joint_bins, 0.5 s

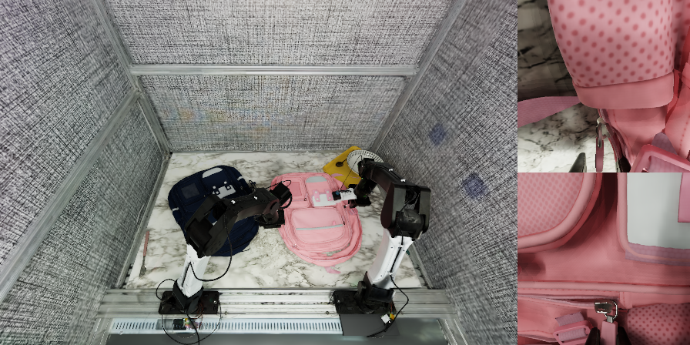R joints -10 119 88 -62 -5 -103, 377 -357 43, -1 8 -100, 100 4 -1, 11. L joints -44 118 82 -43 6 -46, 285 -5 24, 5 -19 -98, 0 -98 19, 21. Camera -127 65 886, 64 0 -77, 0 -100 0

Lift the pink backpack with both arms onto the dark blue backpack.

128 128 128 128 128 128 0 128 129 130 126 128 129 0
